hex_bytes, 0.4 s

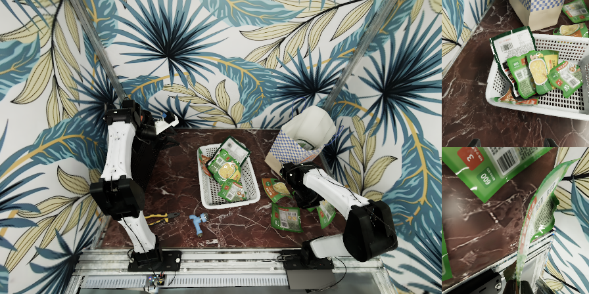R 412 746 290, 61 78 -12, 79 -61 8, 3. L -174 568 494, 75 60 29, 32 6 -95, 50. Camera 880, 2 78 62, 100 -2 0

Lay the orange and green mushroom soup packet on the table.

8447BEA5185859F90CFFF80080080080080080071C
